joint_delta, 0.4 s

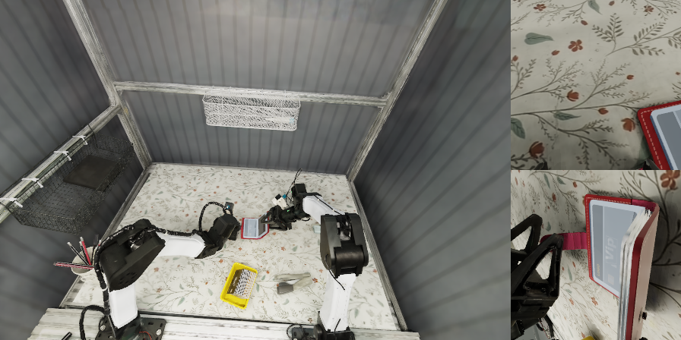R joints 8 116 80 -46 -51 10, 369 -118 78, -4 78 -62, 0 -62 -78, 42. L joints -44 110 53 17 -27 -21, 388 38 41, 79 -14 -59, -18 -98 -1, 56. Camera -78 -69 843, 70 1 -71, 5 -100 3

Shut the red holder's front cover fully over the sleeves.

R500500500500500500501 L510517464562516515501
